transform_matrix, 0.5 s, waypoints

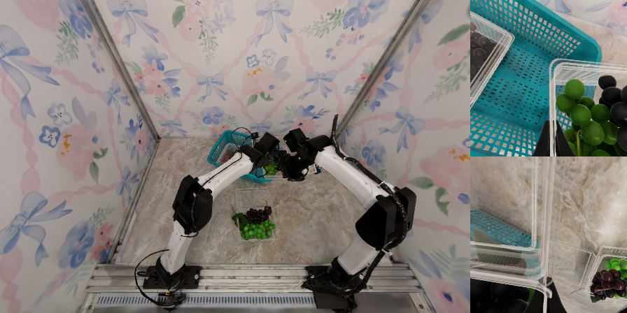R 349 -145 171, 17 14 -98, -98 -4 -18, 2. L 447 -51 167, 62 -22 -76, 3 -95 30, 4. Camera -49 74 797, 63 0 -78, 0 -100 0
right matrix: 0.065 -0.983 0.169 0.349 -0.989 -0.040 0.144 -0.145 -0.135 -0.177 -0.975 0.171; gripper: 0.002
left matrix: 0.787 0.033 0.616 0.447 0.211 -0.952 -0.220 -0.051 0.579 0.303 -0.757 0.167; gripper: 0.004

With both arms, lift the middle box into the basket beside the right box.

right matrix: 0.063 -0.977 0.202 0.402 -0.987 -0.031 0.159 -0.098 -0.149 -0.209 -0.967 0.178; gripper: 0.000
left matrix: 0.771 0.010 0.637 0.500 0.207 -0.949 -0.236 -0.005 0.603 0.314 -0.734 0.180; gripper: 0.000
